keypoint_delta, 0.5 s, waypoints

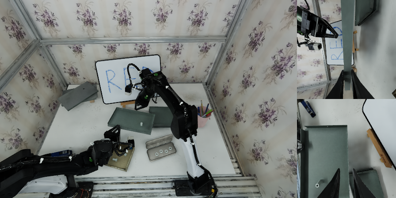R -63 685 530, -51 86 -4, 23 18 96, 26. L -159 705 402, 22 19 96, -6 98 -18, 13. Camera 863, 0 76 65, 100 0 0

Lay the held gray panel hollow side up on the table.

R492521508492496499492496509 L500500500501487502499513498
